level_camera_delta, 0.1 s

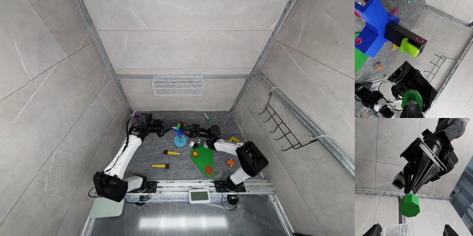R 50 606 408, -98 -18 7, 16 -96 -24, 68. L -41 590 417, 84 41 34, 20 -83 52, 6. Camera 910, 0 76 65, 100 0 0

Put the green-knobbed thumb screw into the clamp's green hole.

R500501503499500499501 L500500500500500500494
